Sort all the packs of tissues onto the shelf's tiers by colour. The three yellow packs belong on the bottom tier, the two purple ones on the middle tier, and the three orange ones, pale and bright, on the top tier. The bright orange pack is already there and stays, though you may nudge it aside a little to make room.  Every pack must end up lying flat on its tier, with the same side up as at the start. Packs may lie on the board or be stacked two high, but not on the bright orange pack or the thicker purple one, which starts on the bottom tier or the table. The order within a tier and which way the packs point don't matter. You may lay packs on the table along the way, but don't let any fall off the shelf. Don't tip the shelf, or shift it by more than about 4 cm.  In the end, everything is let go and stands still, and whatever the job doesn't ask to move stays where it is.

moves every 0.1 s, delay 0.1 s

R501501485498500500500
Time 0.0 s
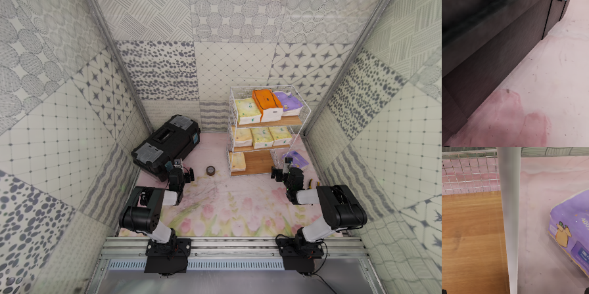C551 R592706379500542591600501499093 L447709375493547588599496510093

R502502470495500500500
R503502462494501499500
R503493460496501499500
R502491459497502499500
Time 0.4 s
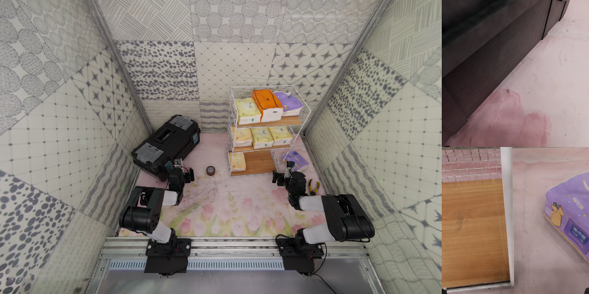C551 R593705371500544590600501499093 L447709375493547588599496510093

R501494464496502499500
R491481475500501498500
R482469485503501498500
R472457490506500498500
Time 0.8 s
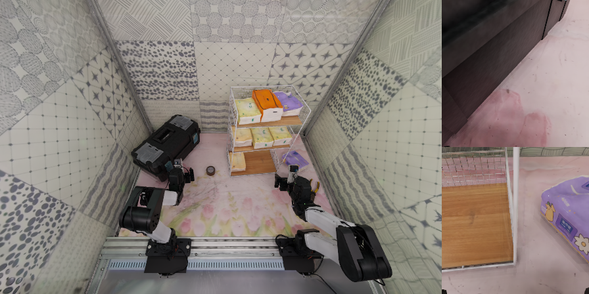C551 R591698361500541591600500500093 L447709375493547588599496510093

R471445496509500499500
R472439500510501500500
R473439500510502500500
R470440498510501500500
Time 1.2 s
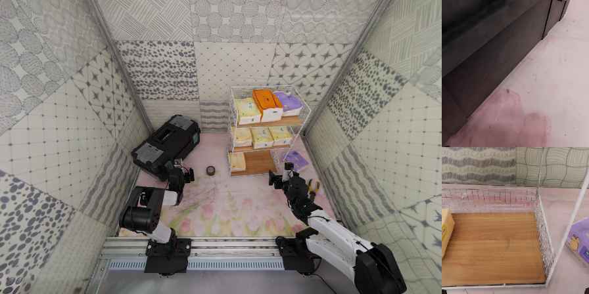C551 R578682360493530595600499508093 L447709375493547588599496510093

R469439497511500501500
R469437496511499502500
R468436497511499502500
R481455499508501501500
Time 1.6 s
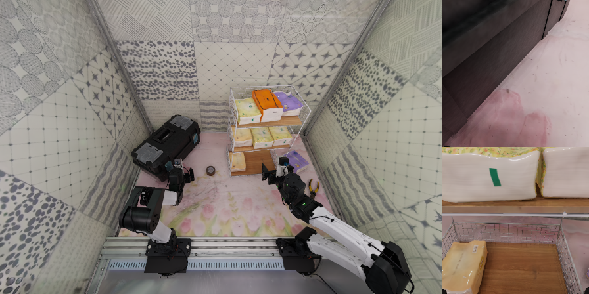C551 R564664359486519597599499514093 L447709375493547588599496510093

R494476500504503500500
R505492501501504499500
R505494501501504499500
R505494501501503499500
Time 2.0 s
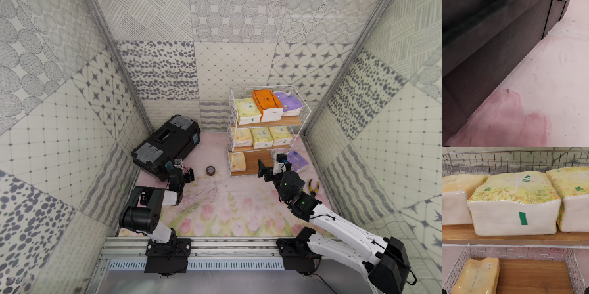C551 R560656358485515598599500515093 L447709375493547588599496510093

R504494501
R503494501
R501493501
R500494500
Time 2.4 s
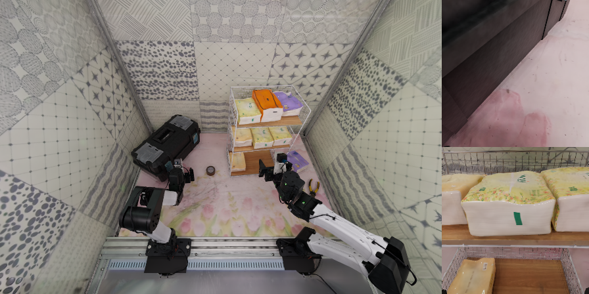C551 R561656358487515598599499513093 L447709375493547588599496510093

R500497500
hold
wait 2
R495495510503499501500
R491488520506498502500
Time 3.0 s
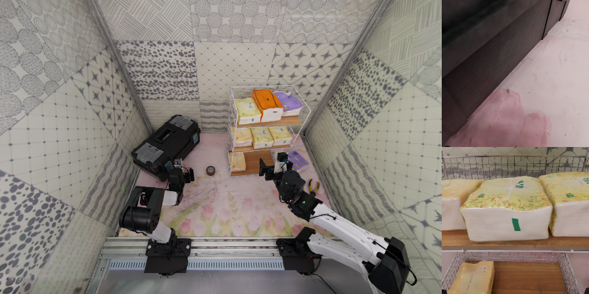C551 R561655359488514598599499512093 L447709375493547588599496510093

R488486528507498503500
R488483531508498504500
R487482530508498504500
R487483529508497503500
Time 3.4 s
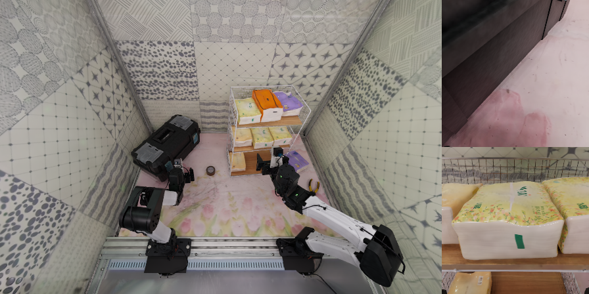C551 R559655367490513599599498510093 L447709375493547588599496510093

R489486526507497503500
R492489524505497503500
R493490521504497503500
R493491520504497502500
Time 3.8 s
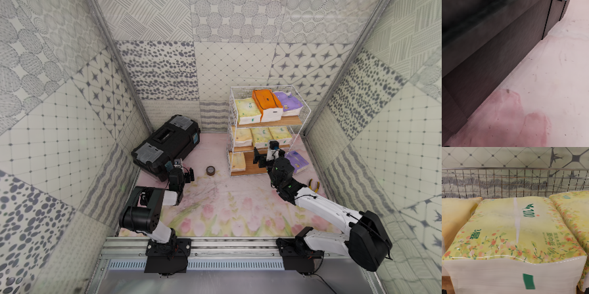C551 R557654376490510599599498510093 L447709375493547588599496510093

R494493518503497502500
R494494516503497502500
R495494513502498502500
R495494509503498502500
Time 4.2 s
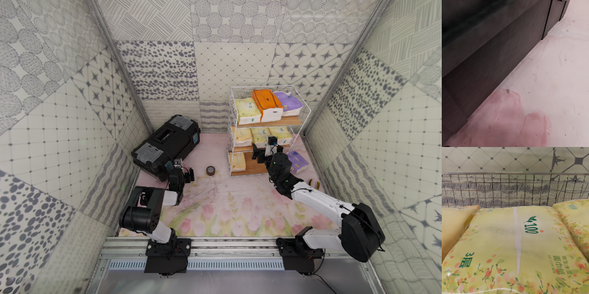C551 R556654381490509599599498510093 L447709375493547588599496510093

R496495508502498502500
R497496509502498501500
R497496510
R496496511502498501500
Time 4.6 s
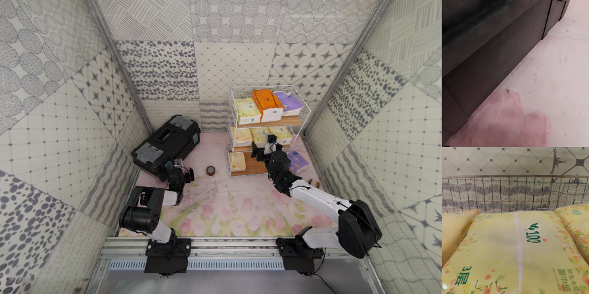C551 R556653383490509599599498510093 L447709375493547588599496510093

R496497508502498501500
R496496505502498502500
R497496503502498502500
R497495502502498502500
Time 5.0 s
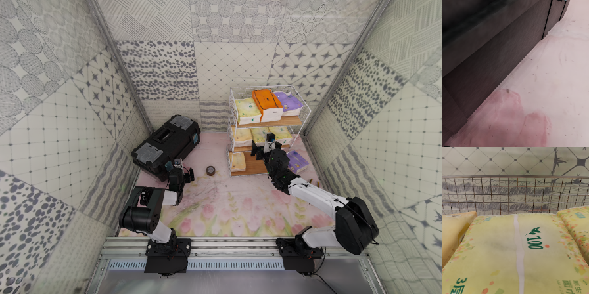C551 R555654385490509599599498510093 L447709375493547588599496510093

R497495502502498502500
R497496502502498502500
R498497502502498501500
R498498502
R499499501
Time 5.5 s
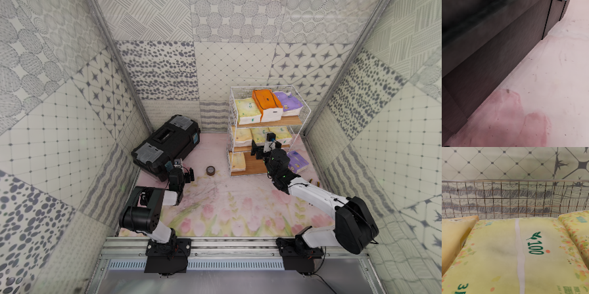C551 R555653386489508599599499511093 L447709375493547588599496510093

hold
hold
hold
hold
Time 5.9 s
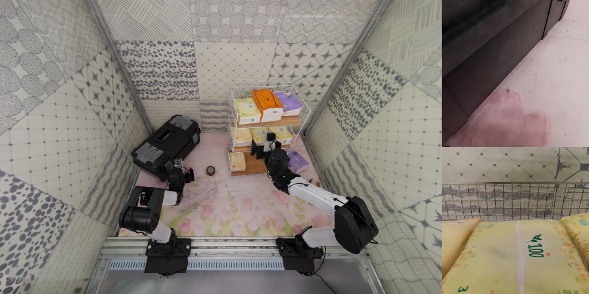C551 R555652386488507599599499512093 L447709375493547588599496510093

hold
R500501500499500500460
R500501500499500500460
R500501500499500500460
R500501500499500500460
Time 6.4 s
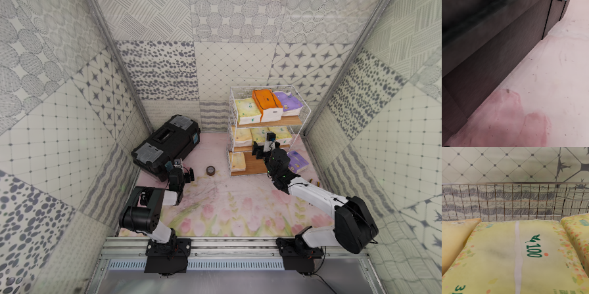C551 R555652386488507599599499512080 L447709375493547588599496510093

R500501500499500500460
R500501500499500500460
R502497495501501500490
R503494491
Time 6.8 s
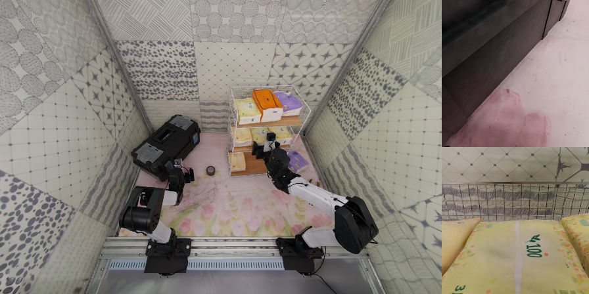C551 R554652386488507599599499512080 L447709375493547588599496510093

R506489479503502499490
R509484467504502500490
R511484456505503500490
R512487451505504499490
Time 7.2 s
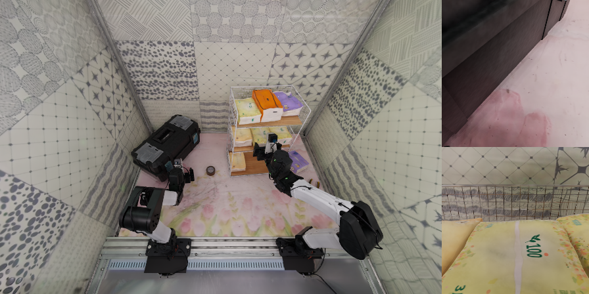C551 R555650381488506599599499512080 L447709375493547588599496510093

R511494461503504499490
R513502462500505498490
R514507461499506497490
R514510457498506497490
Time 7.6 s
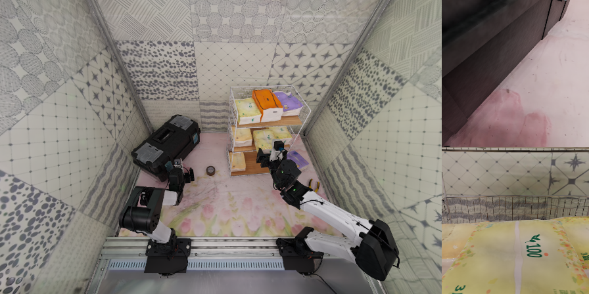C551 R557645368488501599599499512080 L447709375493547588599496510093

R514508455499505497490
R515507455499505498490
R514509457499505498490
R516520461497503498490
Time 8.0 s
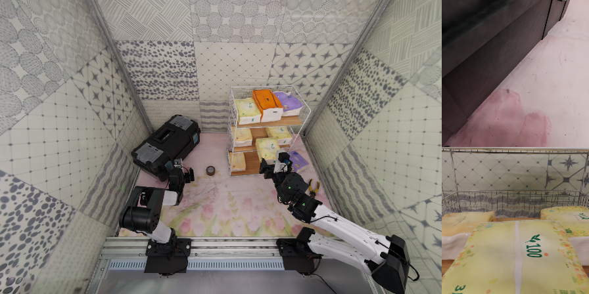C551 R558644354488500599599499512080 L447709375493547588599496510093

R517531465496502498490
R516535473495502498490
R516541484494501499490
R516546494494500500490
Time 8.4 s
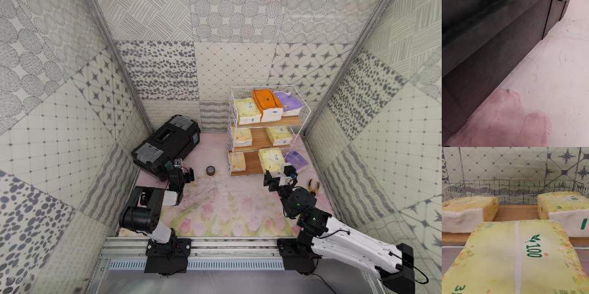C551 R561649343486502599599499514080 L447709375493547588599496510093

R515549498493499500490
R515550500494498501490
R513547500495496502490
R511542499496496503490
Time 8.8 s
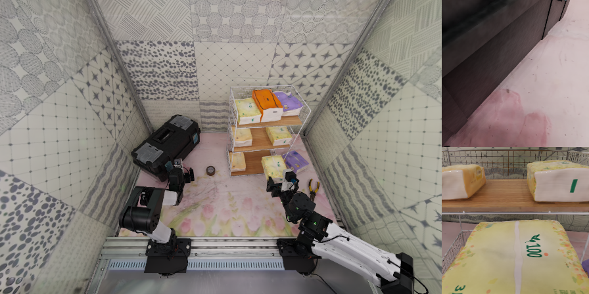C551 R568663343488509599599498512080 L447709375493547588599496510093

R510536504499496505490
R509532510503496508490
R507525523507497508490
R501518532510496507490
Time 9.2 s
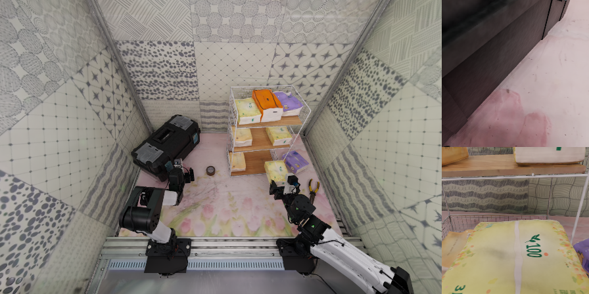C551 R574676345490512599599500510080 L447709375493547588599496510093

R494501528512495507490
R491491527514495508490
R492484526516496508490
R494489530514498506490
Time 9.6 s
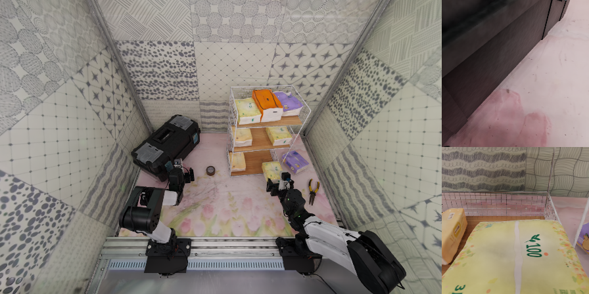C551 R575690356489518598599500511080 L447709375493547588599496510093

R497486523513499504490
R495481524514499504490
R495484527513499504490
R497500531507499502490
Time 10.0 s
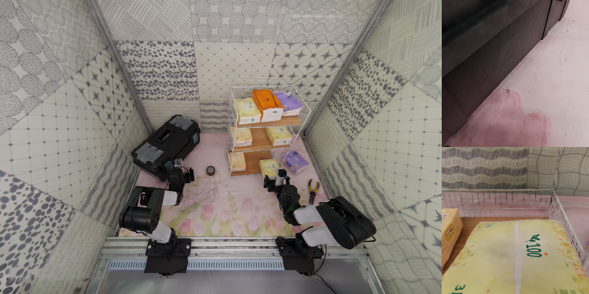C551 R574695364489517598599501511080 L447709375493547588599496510093

R498502523505499501490
R497502523505499500490
R496504526505499500490
R497512531503500500490
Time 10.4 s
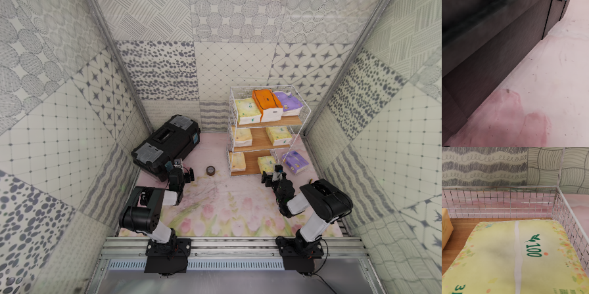C551 R573701373490518598599501510080 L447709375493547588599496510093

R498516531
R498516530502500500490
R498512527503500500490
R499510524503500499490
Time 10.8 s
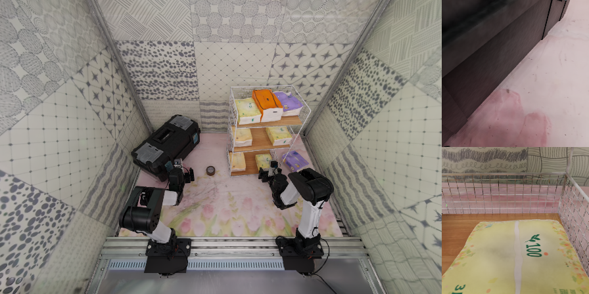C551 R573709384491520597600500510080 L447709375493547588599496510093

R500507512
R501506502
R501505495499500499514
R501505495499500499513
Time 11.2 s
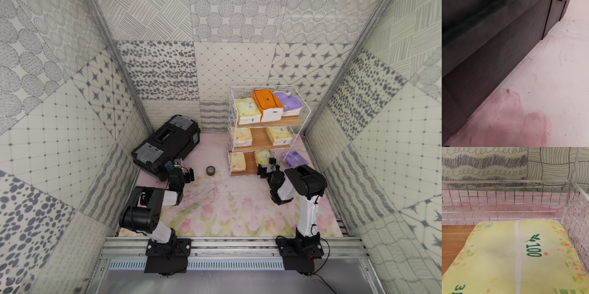C551 R572710390491517598600501509080 L447709375493547588599496510093

R501505495499500499512
R501505495
R501505495
R501505495
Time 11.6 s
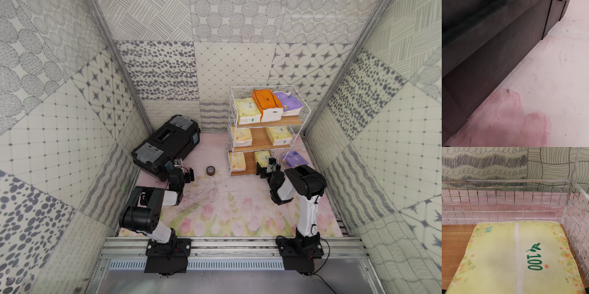C551 R572710390491517598600500509092 L447709375493547588599496510093

R502502489
R502498484
R502496482
R502491485
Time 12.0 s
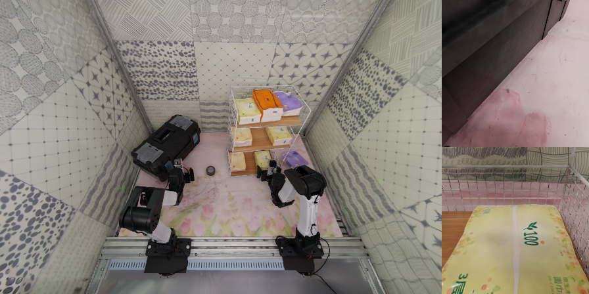C551 R573713386491521597600499509092 L447709375493547588599496510093

R500485489503501501500
R499483495504500501500
R498482496504500501500
R499484496504501501500
